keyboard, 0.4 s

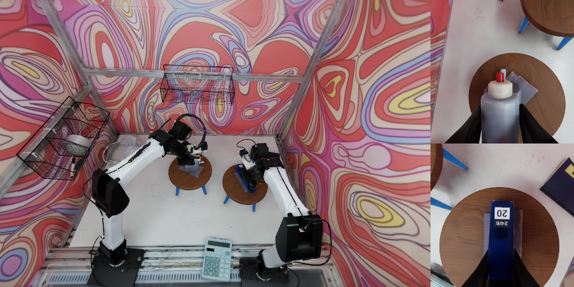R 178 739 455, -17 91 38, 91 0 42, 27. L -90 702 526, 37 89 28, 25 20 -95, 50. Camera 915, 3 74 67, 100 -4 0

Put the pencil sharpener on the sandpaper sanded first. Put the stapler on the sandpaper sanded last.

R> x27 L> x40
